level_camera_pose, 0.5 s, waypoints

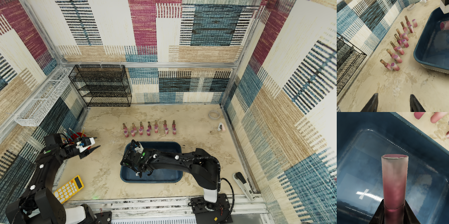R -105 805 341, -5 87 49, 86 -21 47, 24. L -378 711 399, 63 43 64, 43 50 -75, 45. Camera 911, 1 75 66, 100 -2 0
R474701335495587549586479547024 L405678350563543564543550425045

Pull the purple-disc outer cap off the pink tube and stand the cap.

R480692334481569570574463556000 L423674343580531551529554421044
